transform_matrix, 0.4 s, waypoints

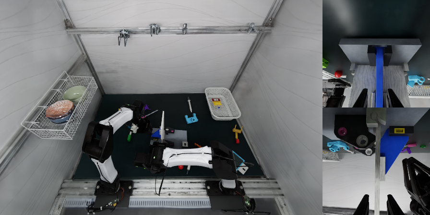R 204 46 163, 87 -10 -48, 11 99 -1, 22. L 300 115 107, -7 -53 -85, 99 -11 -1, 28. Camera -134 37 862, 65 1 -76, 0 -100 -1
right matrix: -0.479 0.108 0.871 0.204 0.044 0.994 -0.099 0.046 -0.877 -0.009 -0.481 0.163; gripper: 0.022
left matrix: 0.090 0.994 -0.068 0.300 0.843 -0.112 -0.526 0.115 -0.530 -0.010 -0.848 0.107; gripper: 0.028

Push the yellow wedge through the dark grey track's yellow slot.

right matrix: -0.479 0.108 0.871 0.204 0.045 0.994 -0.099 0.046 -0.877 -0.008 -0.481 0.163; gripper: 0.023
left matrix: 0.091 0.995 -0.048 0.302 0.858 -0.103 -0.503 0.120 -0.506 0.005 -0.863 0.108; gripper: 0.029
